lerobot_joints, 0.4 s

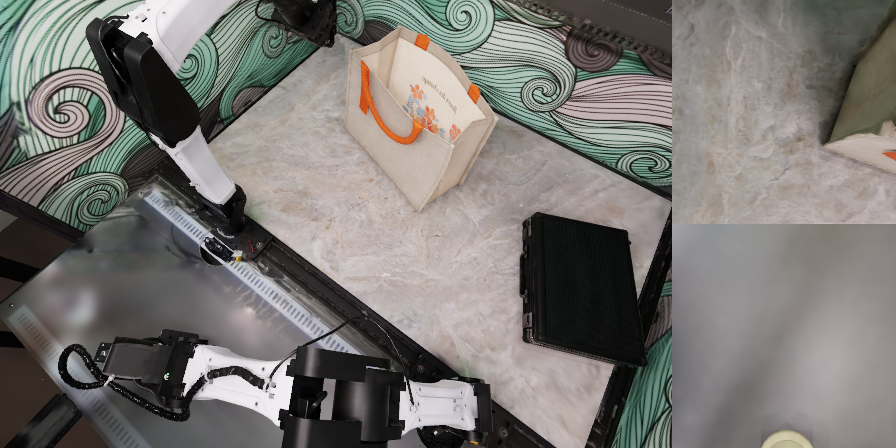R joints 120 136 104 -24 0 0, -290 203 29, -27 48 -83, 87 50 0, 14. L joints 4 89 97 -65 0 1, 378 328 285, 54 3 -84, 5 -100 0, 64. Camera -96 -78 712, 33 25 -91, 60 -80 0
{"right_j1.pos": 119.9, "right_j2.pos": 136.4, "right_j3.pos": 104.4, "right_j4.pos": -24.0, "right_j5.pos": 0.0, "right_j6.pos": 0.3, "right_grip.pos": 14, "left_j1.pos": 4.4, "left_j2.pos": 89.1, "left_j3.pos": 96.9, "left_j4.pos": -65.3, "left_j5.pos": -0.3, "left_j6.pos": 0.7, "left_grip.pos": 68}

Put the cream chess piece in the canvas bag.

{"right_j1.pos": 120.0, "right_j2.pos": 136.5, "right_j3.pos": 104.0, "right_j4.pos": -24.1, "right_j5.pos": 0.0, "right_j6.pos": 0.3, "right_grip.pos": 0, "left_j1.pos": 4.9, "left_j2.pos": 87.4, "left_j3.pos": 97.1, "left_j4.pos": -63.7, "left_j5.pos": -0.4, "left_j6.pos": 0.7, "left_grip.pos": 68}
